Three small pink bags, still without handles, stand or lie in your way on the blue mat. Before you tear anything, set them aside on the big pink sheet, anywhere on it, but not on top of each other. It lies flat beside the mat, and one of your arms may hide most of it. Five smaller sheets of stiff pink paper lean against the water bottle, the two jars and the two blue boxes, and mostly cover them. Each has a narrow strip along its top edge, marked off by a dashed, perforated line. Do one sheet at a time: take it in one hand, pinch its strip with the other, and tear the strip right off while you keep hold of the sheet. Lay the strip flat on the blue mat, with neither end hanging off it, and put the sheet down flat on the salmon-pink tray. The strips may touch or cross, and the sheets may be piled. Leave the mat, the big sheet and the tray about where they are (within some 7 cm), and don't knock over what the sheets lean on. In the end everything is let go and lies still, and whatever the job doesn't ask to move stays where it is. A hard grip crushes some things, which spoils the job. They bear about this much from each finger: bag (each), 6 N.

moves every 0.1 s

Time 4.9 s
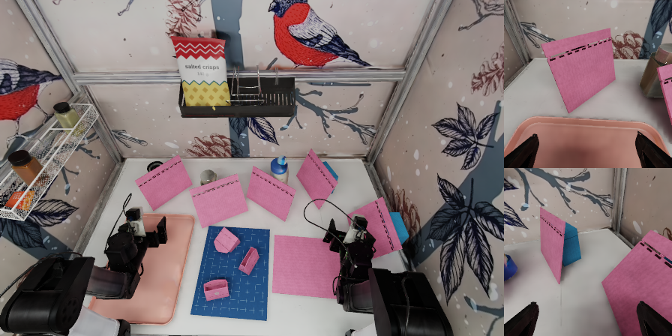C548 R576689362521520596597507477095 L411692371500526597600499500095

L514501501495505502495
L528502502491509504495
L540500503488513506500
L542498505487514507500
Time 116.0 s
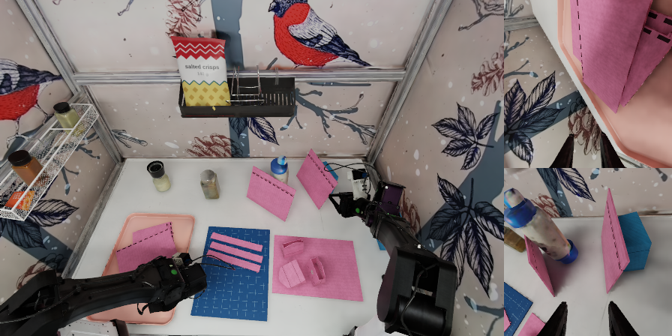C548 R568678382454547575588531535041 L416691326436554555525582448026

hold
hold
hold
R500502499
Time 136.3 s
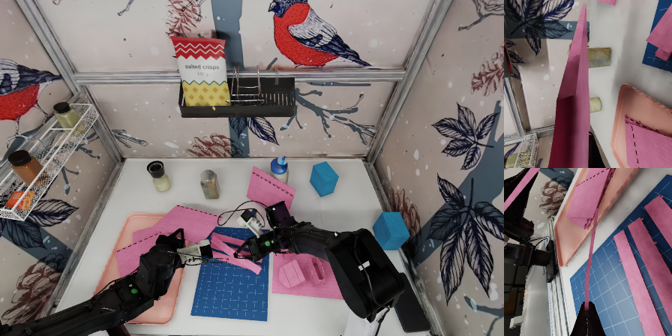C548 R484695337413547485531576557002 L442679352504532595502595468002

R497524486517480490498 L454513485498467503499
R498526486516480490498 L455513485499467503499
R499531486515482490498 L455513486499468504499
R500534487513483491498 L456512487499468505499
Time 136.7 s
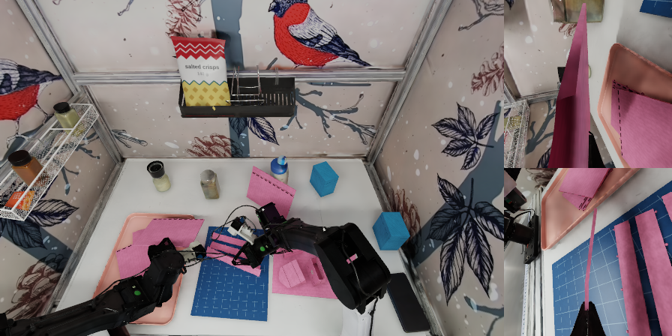C548 R483703334421557478525563573002 L430686347476536590506593464002

R500532490510488493498 L458508488500469505499
R500527494507491495498 L460505489502470505499
R500518496504495497498 L459508489502471505499
R499513497503497498498 L458512489502471506499
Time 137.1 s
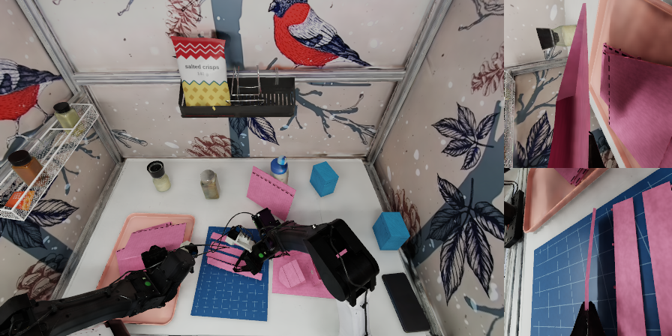C548 R483711333426563476522557579002 L419692344451539578510591461002

R498509498 L468517491504477505499
R498508497 L479519495505483504499
R498507496 L489516498507490502499
R499506495 L493513500508494501499
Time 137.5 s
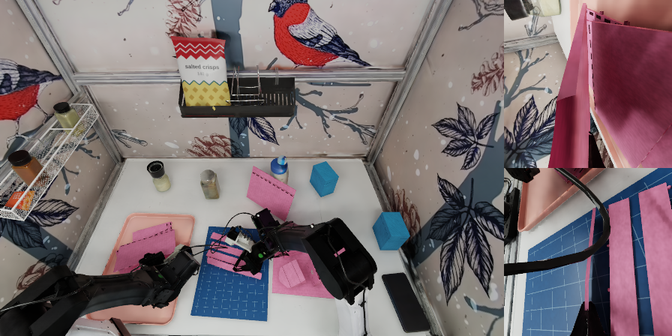C548 R483713334426563477522555581002 L412701342439539569512591459003

R499504494 L496507501509496501499
R499504494 L496505502508497501499
R499503493498499499518 L498501503507497501525
R499503493498499499518 L497502501505498502525
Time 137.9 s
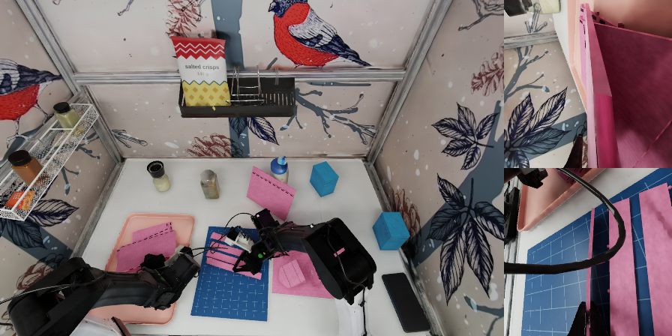C548 R483713333426563477521555581012 L412704342438537570514592463018

R500502494498499499514 L497500500504498502517
R501500495 L497499500503498503500
R506489503 L497501499497498500500
R511478509 L497505498490498498500
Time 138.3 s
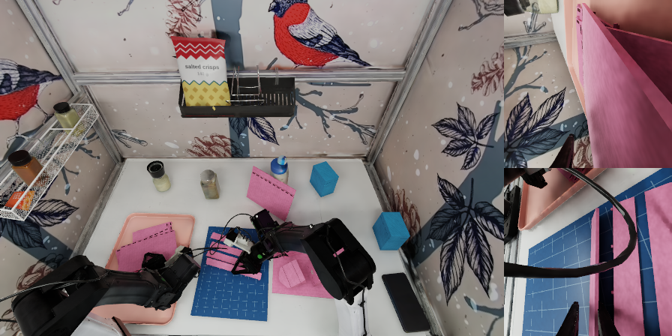C548 R483713333427564475521555581019 L412705342438539568515591462026

R515466510 L499507497484498495500
R517455509 L502507498482499493500
R520450505501501501500 L508504485482500493500
R522447503 L512503469481501495500
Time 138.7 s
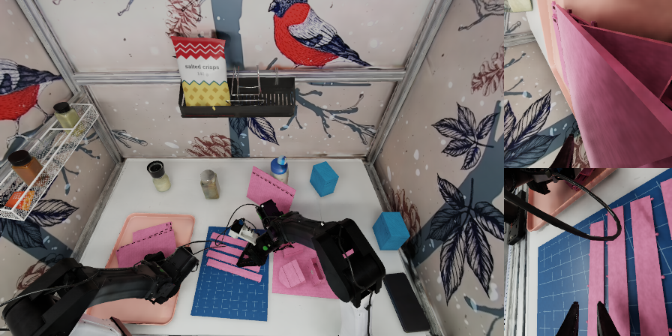C548 R488704336428565476522555581019 L413708340441554560522583448026

R526453508503502502500 L514495460484500497500
R530460513503504502500 L513488457488499498500
R532469517504505502522 L504474465495497501500
R532472521505506502522 L498462472501495504500
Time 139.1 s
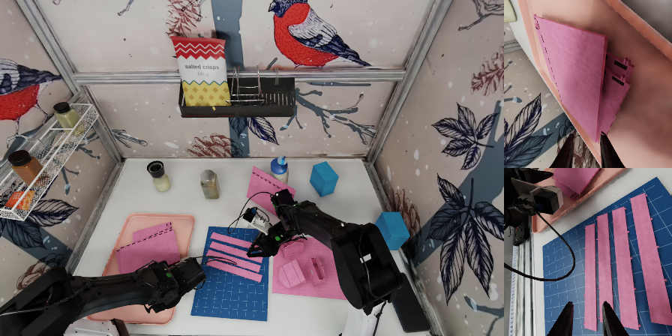C548 R497696341426565482527552581035 L419704330446563557524576439026

R531474523507506503512 L493454481506495507500
R530474525509507503500 L493450486509496508500
R530474526510508504500 L490461491508497508500
R530473528510508504500 L489472495506498508500
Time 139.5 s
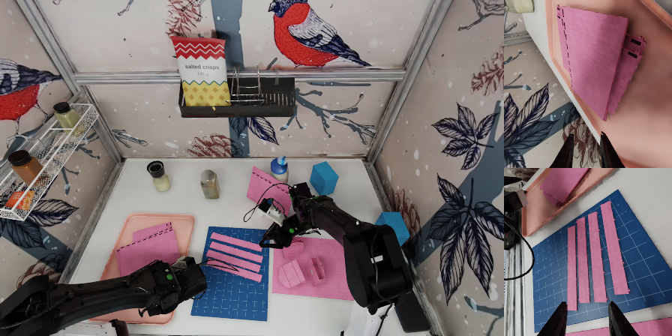C548 R507693349424565493534547581041 L419694326444560557526578443026

R530472528511509505500 L490482499505499508500
R530471528511510506500 L494485501504500507500
R530470527512510507500 L497487503504501506500
R529469528513511508500 L498487503504501505500
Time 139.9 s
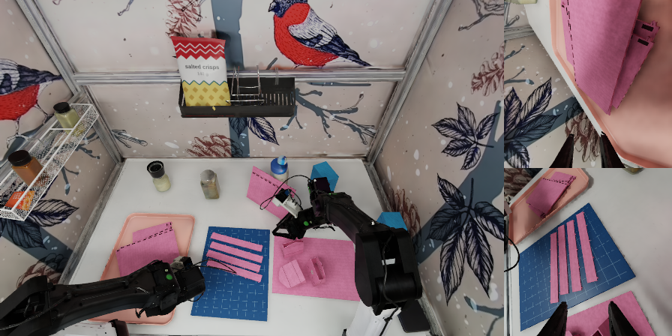C548 R518689358423564508543542580041 L418693326441557557524580445026

R529470527513511508500 L499490503503501504500
R529470526513512509500 L499493502502501503500
R527472523511512509500 L500497501
R524474520510511509500
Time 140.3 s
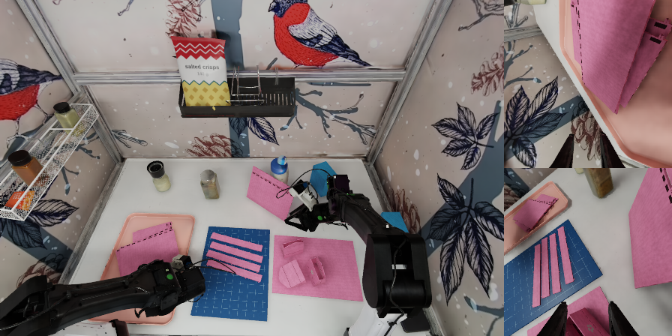C548 R528686365423559522550536579041 L417690326440554559522582447026

R519475517509509508500
R511477511507506507500
R509478509506505506500
R508478507506504506500
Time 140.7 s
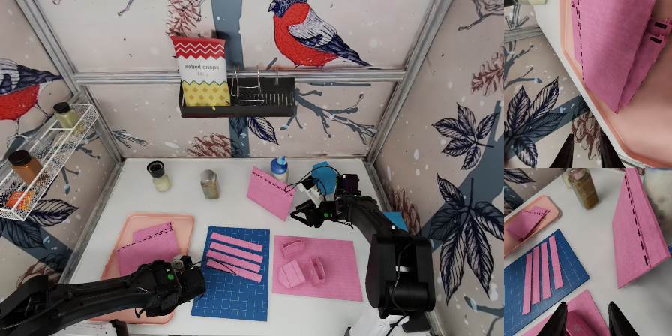C548 R533684370423555532555533577041 L417690326440554559521582447026

R509479507505505506500
R509480506505505505500
R508480505505504505500
R508480505505504505500
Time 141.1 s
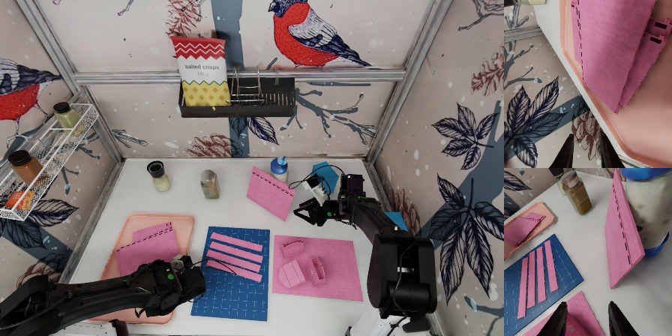C548 R536683372423552537558532575041 L417690326440554559521582447026

R508480505505504505500
R507480504505503505500
R504481502504502504500
R502481501504501504500
